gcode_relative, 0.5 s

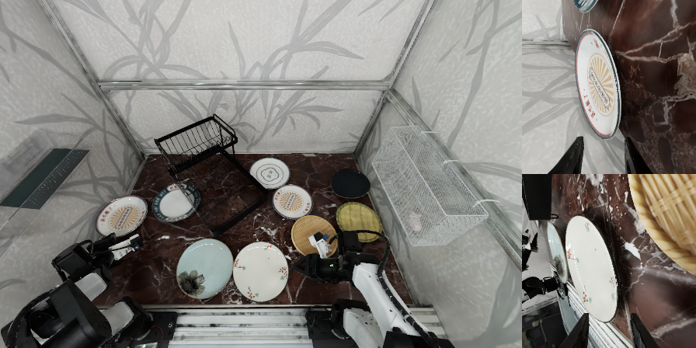R 149 -189 60, 17 76 -62, -7 -62 -78, 38. L 249 472 62, 82 27 -51, -47 -22 -86, 37. Camera -49 -60 795, 64 0 -77, 0 -100 0

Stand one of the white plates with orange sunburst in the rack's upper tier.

T1 G91 G1 X-7.5 Y-3.0 Z-10.1 A-0.6 B2.0 C0.4 S37.2
T2 G91 G1 X-3.1 Y3.1 Z-4.1 A1.7 B0.9 C-1.0 S37.1
